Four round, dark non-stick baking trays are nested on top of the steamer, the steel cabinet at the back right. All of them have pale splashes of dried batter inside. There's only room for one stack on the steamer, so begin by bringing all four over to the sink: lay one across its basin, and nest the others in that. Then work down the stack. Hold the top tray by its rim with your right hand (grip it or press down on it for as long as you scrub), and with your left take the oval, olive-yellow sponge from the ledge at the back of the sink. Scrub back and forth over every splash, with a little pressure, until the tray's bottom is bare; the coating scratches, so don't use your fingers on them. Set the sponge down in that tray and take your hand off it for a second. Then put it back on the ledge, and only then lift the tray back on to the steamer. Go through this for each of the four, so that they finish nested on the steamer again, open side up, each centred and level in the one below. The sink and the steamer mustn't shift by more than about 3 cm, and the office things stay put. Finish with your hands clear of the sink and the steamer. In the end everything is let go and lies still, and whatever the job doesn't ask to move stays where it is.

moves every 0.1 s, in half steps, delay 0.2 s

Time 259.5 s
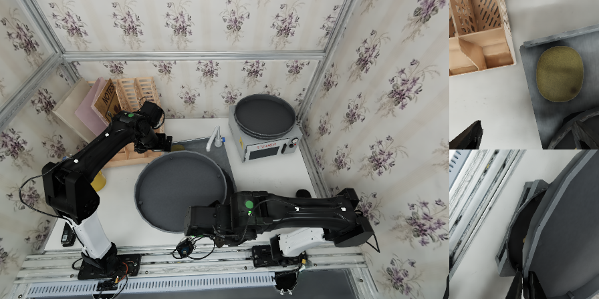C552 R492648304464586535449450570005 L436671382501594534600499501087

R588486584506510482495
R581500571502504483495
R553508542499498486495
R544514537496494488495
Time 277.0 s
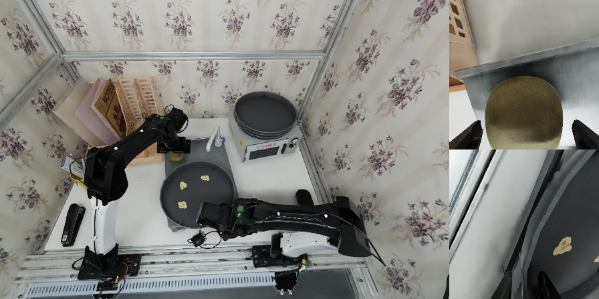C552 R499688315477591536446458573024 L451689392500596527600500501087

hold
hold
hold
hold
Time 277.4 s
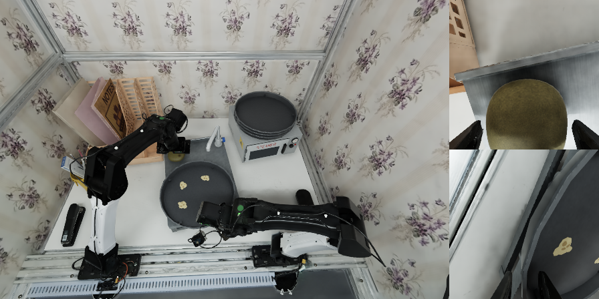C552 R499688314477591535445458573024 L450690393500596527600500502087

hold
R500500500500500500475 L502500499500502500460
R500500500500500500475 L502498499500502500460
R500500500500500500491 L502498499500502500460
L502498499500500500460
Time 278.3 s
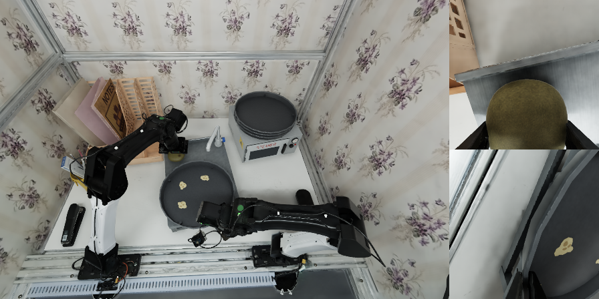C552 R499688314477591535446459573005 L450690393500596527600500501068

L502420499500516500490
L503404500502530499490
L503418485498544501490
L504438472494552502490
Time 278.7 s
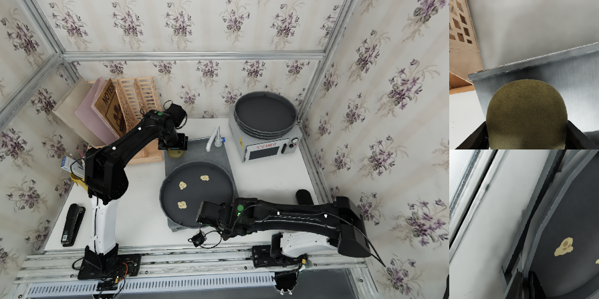C552 R498688314477591535446459573005 L451680394502595530600499496068

L514462449491556502490
L525464435493560501490
L535462425498560497490
L542456414502562493490
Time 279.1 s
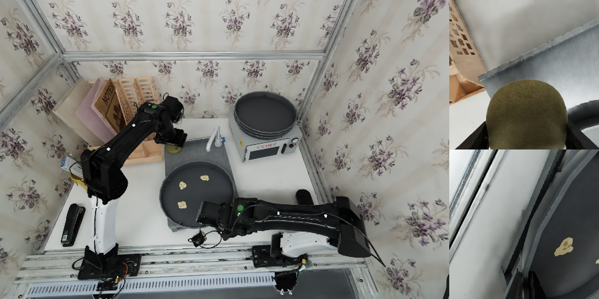C552 R498688314477591535446459573005 L451677389506597524595502470068

L552452411505562491490
L559454419509562488490
L559458426509562488490
L555466427509560488490
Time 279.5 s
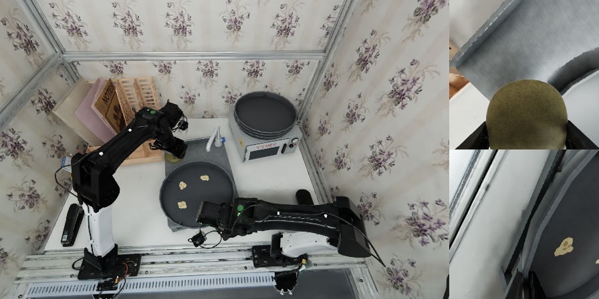C552 R498688314477591535446459573005 L456675376512598518583501444068

L554468425509560488490
L554466423509560488490
L555462424507560487490
L554462423507560487490
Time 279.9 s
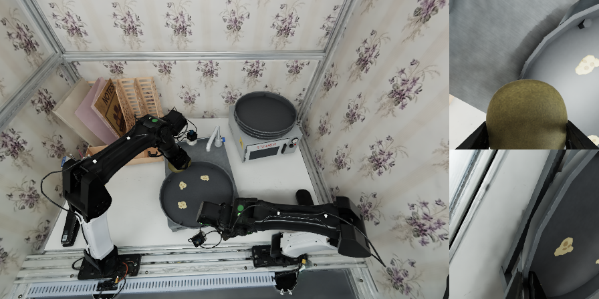C552 R499688314477591535446459573005 L462675364517598513564500423068

L549470424505560486490
L547476423503560488490
L544498430503554488490
L541516438503544488490
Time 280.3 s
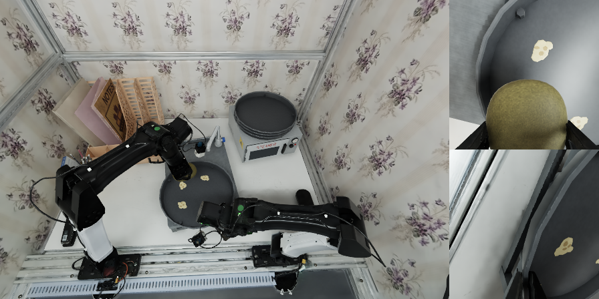C552 R499688314477591535446459573005 L467674355520598508543499410068

L531514455503532488490
L528512478506518485490
L525506493508510484490
L524508494508506484490
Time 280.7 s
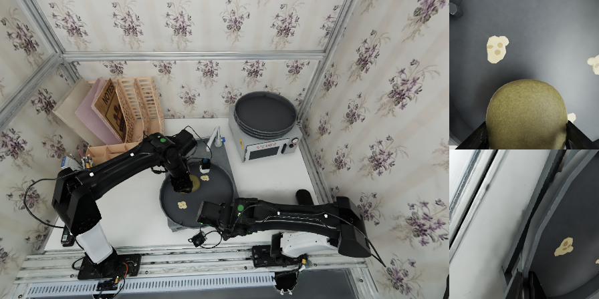C552 R499688314477591535446459573005 L469682347520598502527497404068

L522504496506506485490
L523496497506504485490
L523490497506504485490
L522490496506504485490
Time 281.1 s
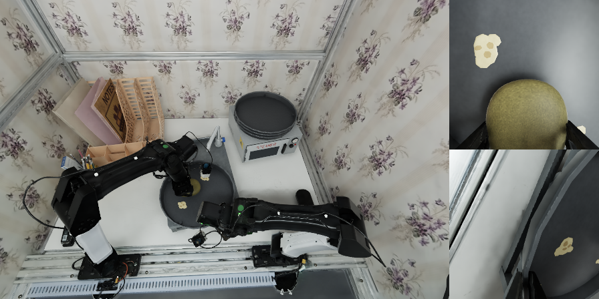C552 R499688314477591535446459573005 L469688347521598503526497403068

L521490494505504486490
L519492492503504488490
L519496492503504488490
L519496492501504489490
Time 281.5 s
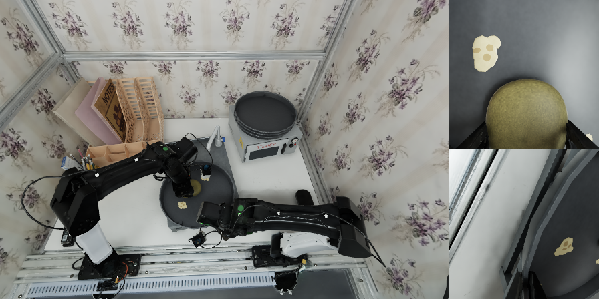C552 R499688314477591535446459573005 L469689347523597505526499403068

L519496492501504489490
L519494492500504490490
L518494491500504490490
L518494491500504490490
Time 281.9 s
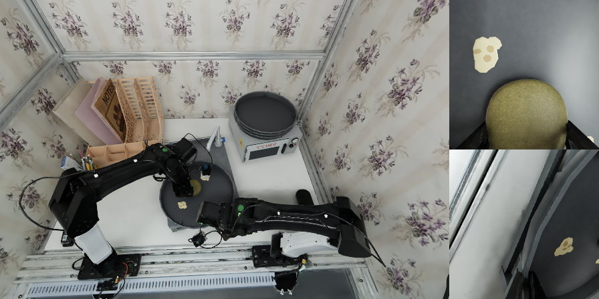C552 R499688314477591535446459573005 L469689347524597505526499403068

L517494492499504493490
L517494492499504493490
L515494491499504493490
L514494492498504494490
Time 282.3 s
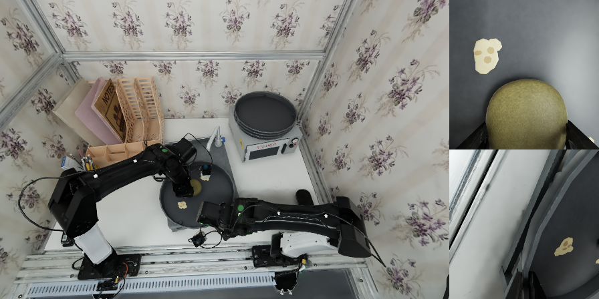C552 R499688314477591535446459573005 L470689347525597506525499403068

L509496493
L504498492
L499498496
L496498498
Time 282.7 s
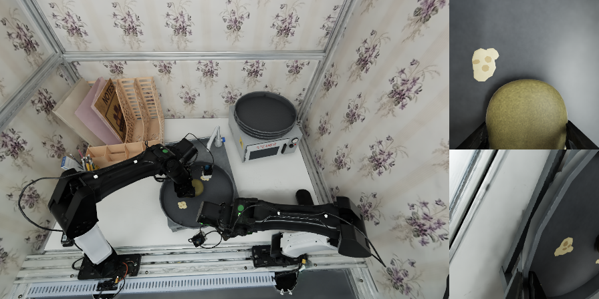C552 R499688314477591535446459573005 L472689347528596505524498403068

L494498499
L493498501
L493498501
L494498502
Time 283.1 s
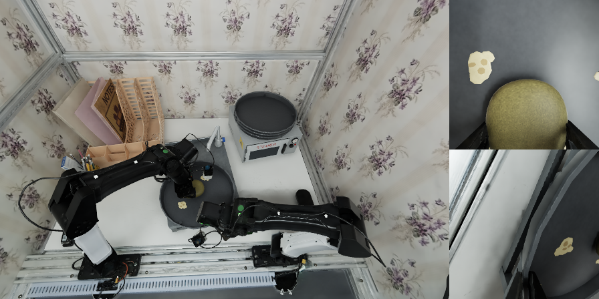C552 R499688314477591535446459573005 L472689346528596504523498403068

L496498501
L496498501
L497498502
L497498502
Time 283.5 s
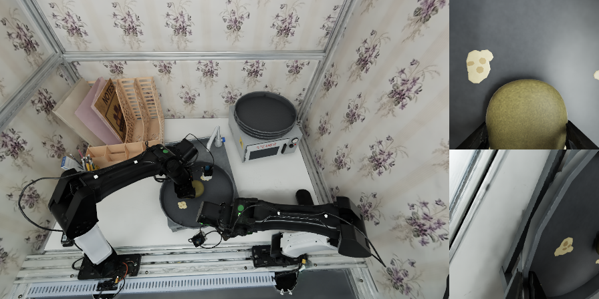C552 R499688314477591535446459573005 L472689346528596504523497403068

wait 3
L500498503
hold
L472500516505500504490
L445504530508498507490
L442506530509498508490
L431512531505498506490
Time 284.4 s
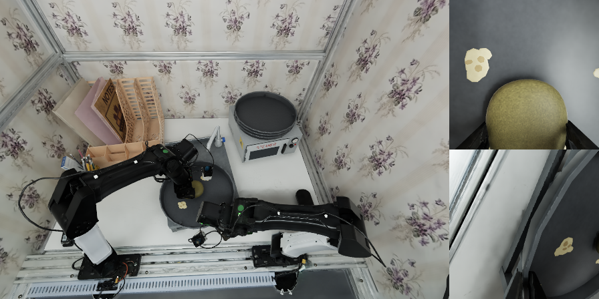C552 R499688314477591535446459573005 L471689347527596504522498403068

L428514528
L474516512499502496490
L524518494494502489490
L562520479492504483490
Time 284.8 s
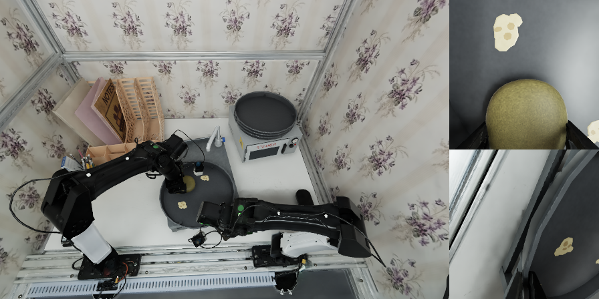C552 R499688314477591535446459573005 L461689352525596508525501403068

L587522475493502485490
L598526477493498488490
L582526485493496491490
L529526505496494501490
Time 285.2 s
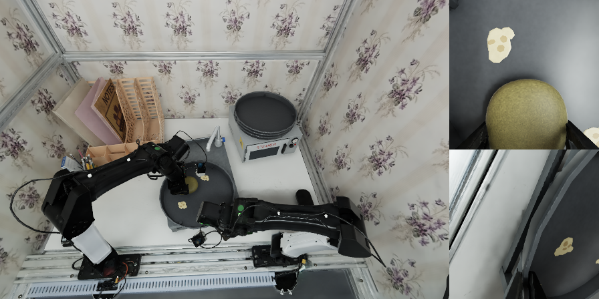C552 R499688314477591535446459573005 L469689349529595507522501402068

L471526525497492510490
L448524530499494516490
L422524540498494514490
L406524542498496514490
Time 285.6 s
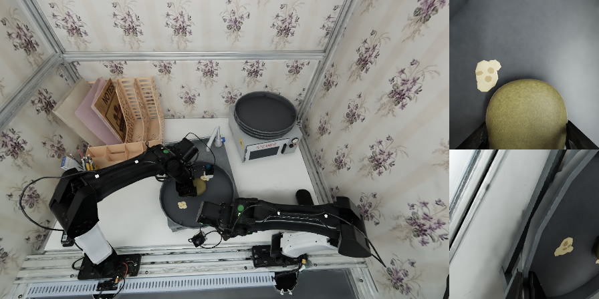C552 R499688314477591535446459573005 L472689350530595508522501402068

L422526530497498512490
L468526492491500505490
L514526453486502498490
L535526435482502494490
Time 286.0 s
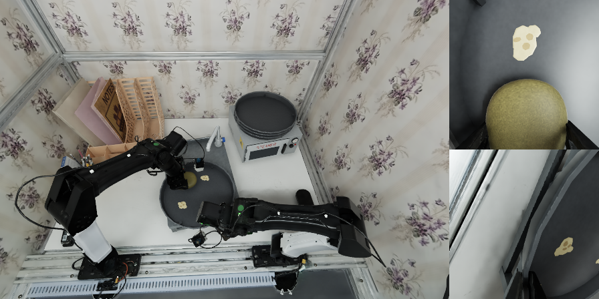C552 R499688314477591535446459573005 L463689356528595510524503403068

L549528419482500494490
L560530411482498496490
L551530425482498496490
L513528422482496504490
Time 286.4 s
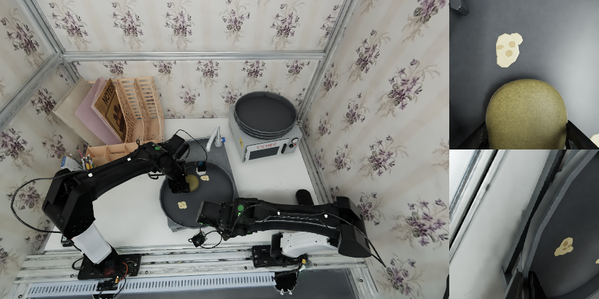C552 R499688314477591535446459573005 L471689348531595508521502402068

L473528420485492509490
L453526413485492514490
L442526403484494515490
L435526406485494514490
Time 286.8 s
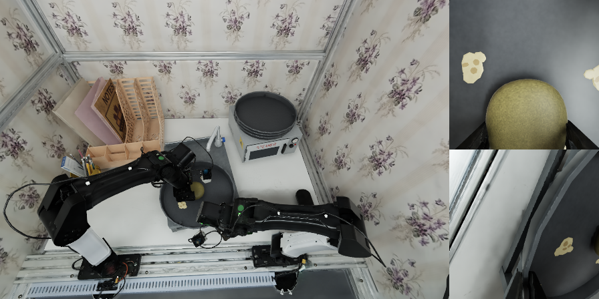C552 R499688314477591535446459573005 L471689338531595508521501402068

L444526425486494511490
L475526471492494506490
L508530519500494503490
L528530546506494498490
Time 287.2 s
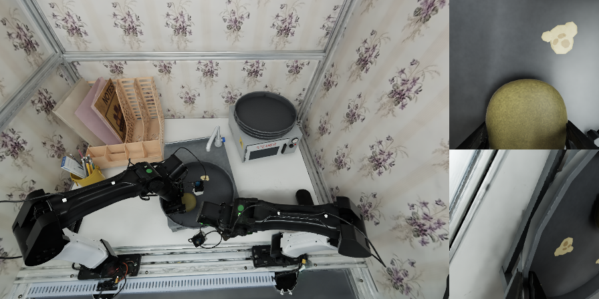C552 R499688314477591534446459573005 L465689330529595507521500402068

L543528565505496496490
L554528579
L548526574
L508526529495496504490
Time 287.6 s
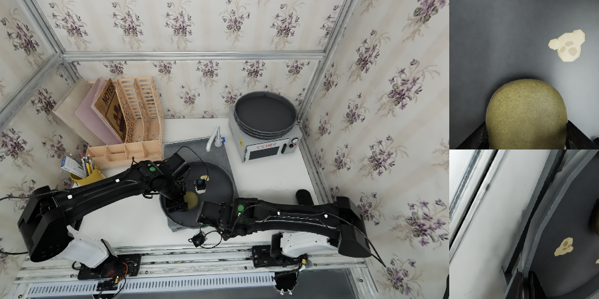C552 R499688314477591534446459573005 L470689336530595508522501402068

L469526483489498509490
L451524462485498514490
L431524440485498514490
L417522425484498512490
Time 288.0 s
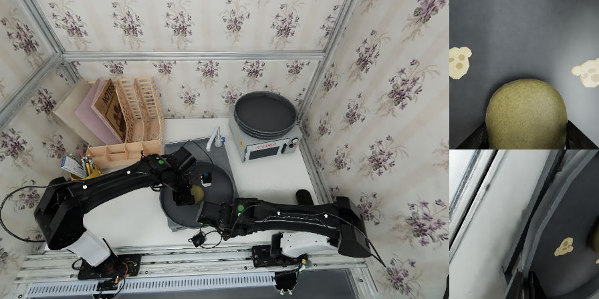C552 R499688314477591534446459573005 L472689339531595509522502403068

L426524434486498511490
L477526467491498505490
L524526499496498498490
L548528516501498492490
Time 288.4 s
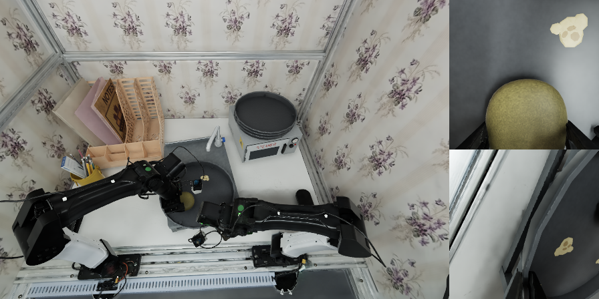C552 R499688314477591534446459573005 L463689331528596507523500403068

L553524522503498490490
L557524524501498492490
L554524524499498493490
L551524524499496496490
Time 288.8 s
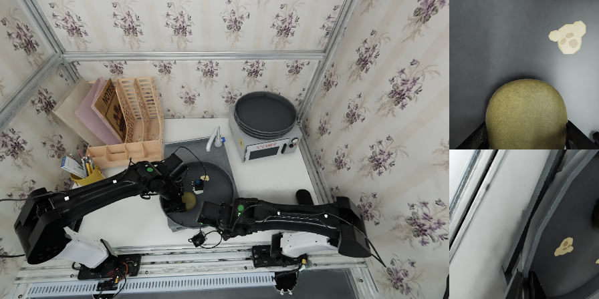C552 R499688314477591534446459573005 L467689333530595508522501403068

L543524520
L539522518
L535522516
L532522515
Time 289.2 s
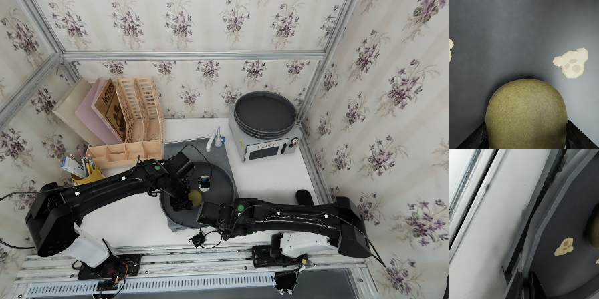C552 R499688314477591534446459573005 L472689335531595508522501403068

L532522515
L531522514
L525522513
L520522510
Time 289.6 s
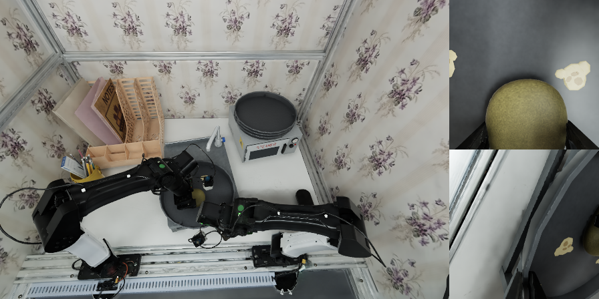C552 R499688314477591534446459573005 L475689336531595508523501403068

L516522508
L516522508
L500500500500500500490
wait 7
L525500483494500499490
L551502468489500499490
L565504460486498498490
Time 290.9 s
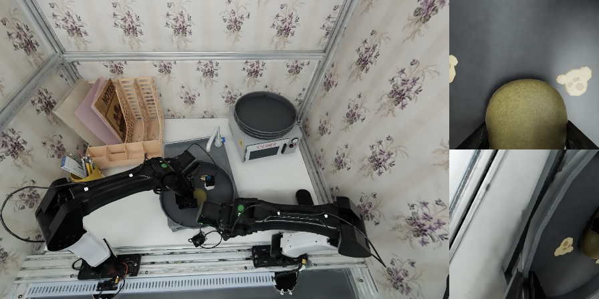C552 R499688314477591534446459573005 L476689337531595508523501403068

L572512452486496498490
L570512450489494499490
L552514460490494500490
L506516495499494508490
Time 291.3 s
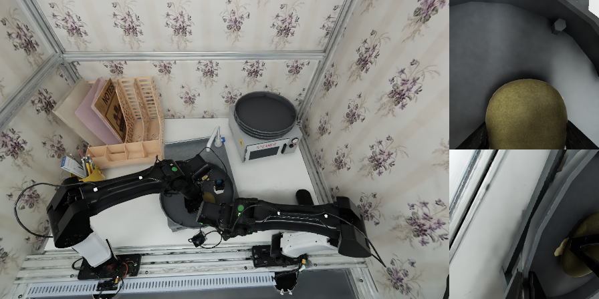C552 R499688314477591534446459573005 L487689330532595505521498402068

L461518528505492516490
L453518534506494518490
L437520546504494515490
L422520556504496515490
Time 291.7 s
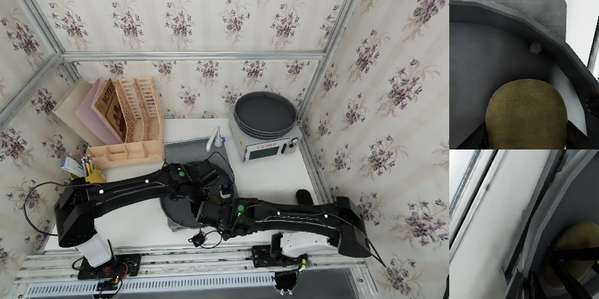C552 R499688314477591534446459573005 L488689330531595505521498402068

L449518522496498508490
L484518477487500500490
L503518455486502498490
L518516438487502500490
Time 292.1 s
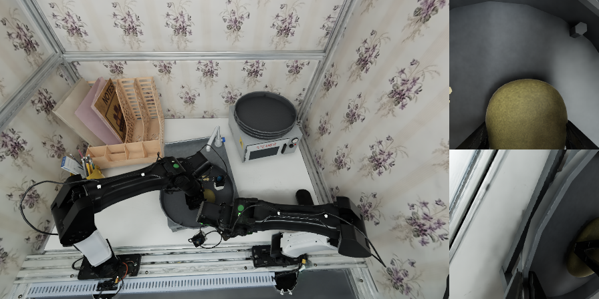C552 R499688314477591534446459573005 L484689336530595507524500403068

L533514421486502501490
L517516459495498506490
L491518512503490510490
L478518537506486511490
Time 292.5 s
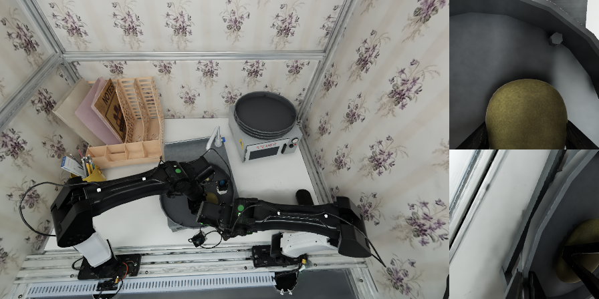C552 R499688314477591534446459573005 L488689329531595506521499402068

L473518559503484510490
L467520581503484510490
L470520599502484509490
L474520604502486506490
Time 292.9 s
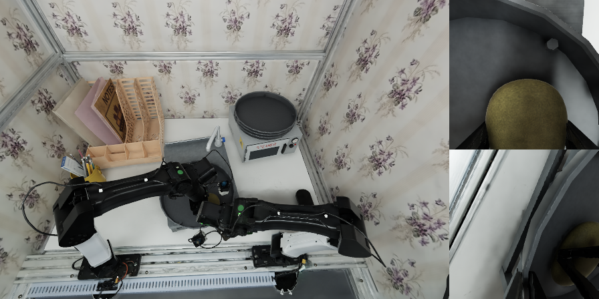C552 R499688314477591534446459573005 L487689337530595509527500404068

L480520599501490507490
L484520568499496506490
L487520568498496507490
L487520571496496505490
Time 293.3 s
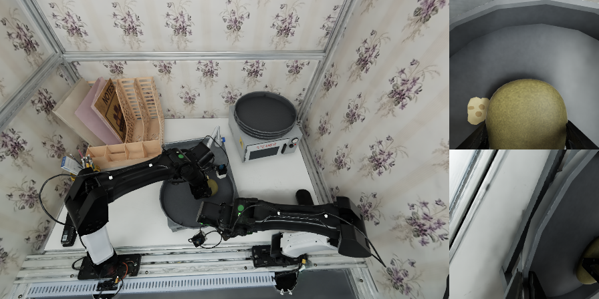C552 R499688314477591534446459573005 L486689351530595513534502406068

L487520591496494505490
L484522571496494505490
L483524508489498506490
L482526448481500508490
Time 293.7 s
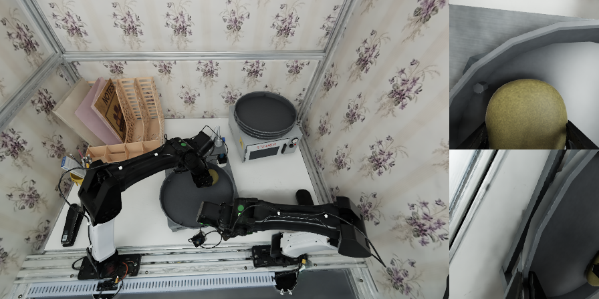C552 R499688314477591534446459573005 L486689363530594514537503407068

L482528428476500508490
L479526408478500507490
L481526388481500508490
L482524395481500508490
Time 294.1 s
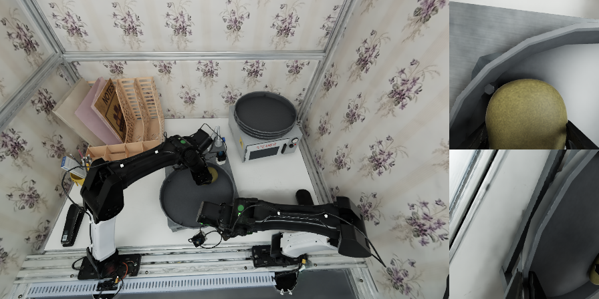C552 R499688314477591534446459573005 L486689358530594513537501407068

L490524455489498506490
L496524518499496506490
L500522543505496504490
L508520569505496504490
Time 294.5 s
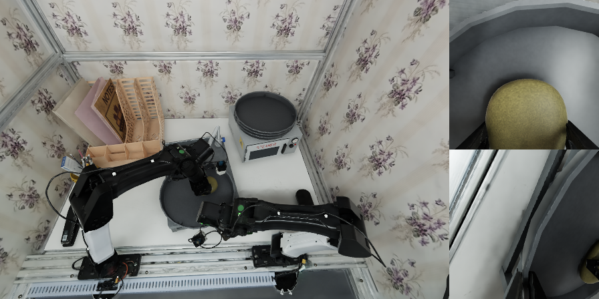C552 R499688314477591534446459573005 L486689351529595510535499406068

L512522590
L506522576
L478524520493498508490
L455526469484500512490
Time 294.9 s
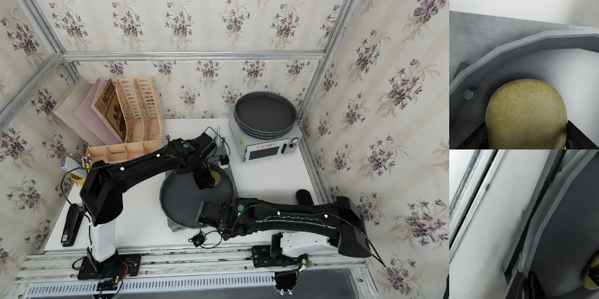C552 R499688314477591534446459573005 L490689361531594513536501407068

L445526449481500515490
L443526446479500516490
L442526441479500516490
L445526442481500515490
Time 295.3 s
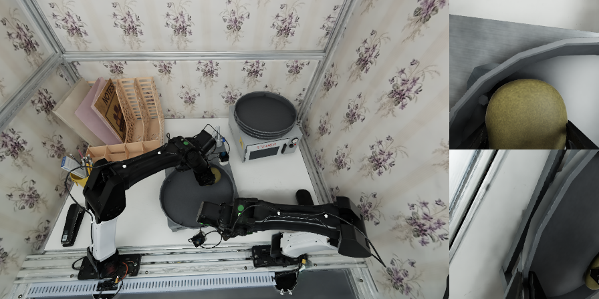C552 R499688314477591534446459573005 L488689360531594513536501407068

L446526443483500513490
L451526447484500512490
L458526452484500512490
L460526455486500511490
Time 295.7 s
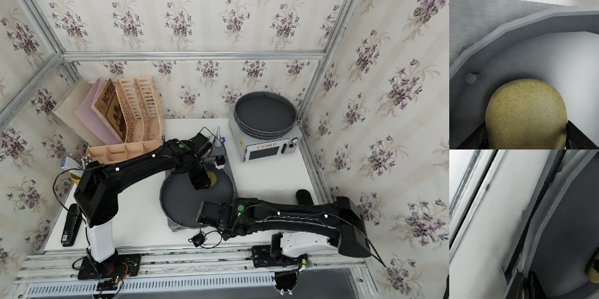C552 R499688314477591534446459573005 L484689356529595512536500407068

L460526455486500511490
L460524452486500511490
L463524455484500512490
L467526460484500512490
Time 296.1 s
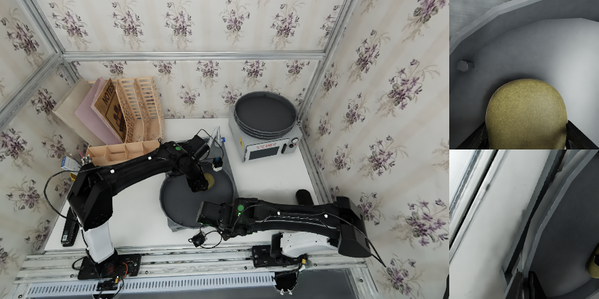C552 R499688314477591534446459573005 L482689354529595512536500407068

L469526466486500511490
L470524468486500511490
L470524468486500511490
L500500500500500500490
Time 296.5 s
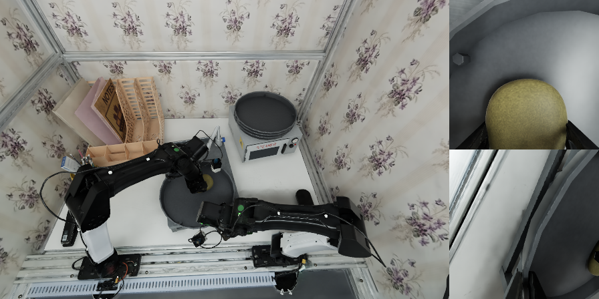C552 R499688314477591534446459573005 L481689353529595512536500407068

L500500500
hold
L496502498
L496502498
L496502498
L498502497
L498502497
hold
L498502497
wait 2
L499502498498500501520
L499502498498500501520
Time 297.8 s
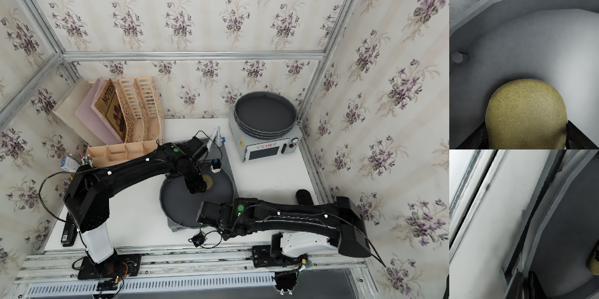C552 R499688314477591534446459573005 L481689353529595512536500407068

L500500500500500500518
L506498508
L509496511505500496500
L510496510505500496500
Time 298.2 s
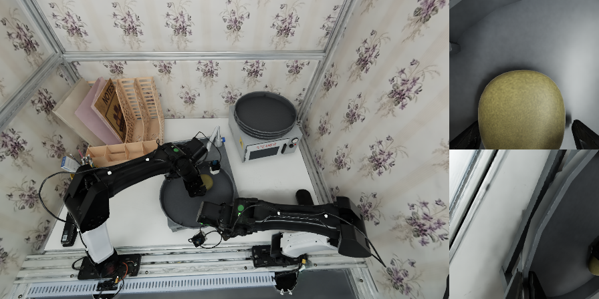C552 R499688314477591534446459573005 L479690351527596509536499407086

L506476508
L498456507502500499500
L487420503500500500500
L479390496496500501500
L477414493
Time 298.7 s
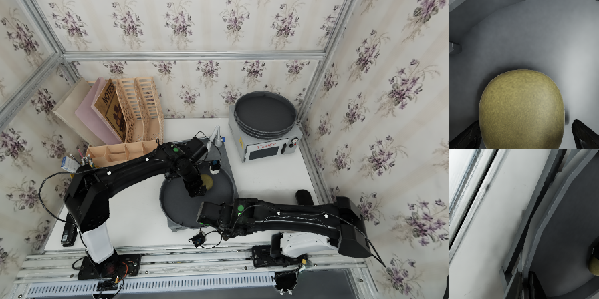C552 R499688314477591534446459573005 L480684352527596509536499407086

L475448487
L478480482494502502500
L486484485
L491482492
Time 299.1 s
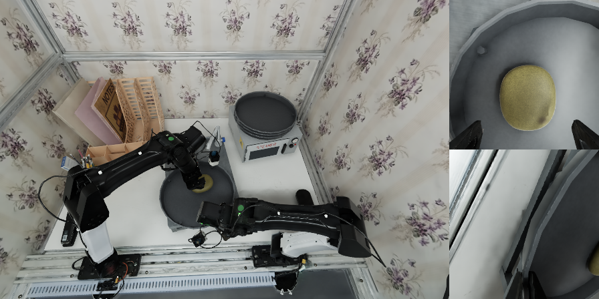C552 R499688314477591534446459573005 L478678351525596508537498407086

L492480493
L494480495
L498484497
L500490497
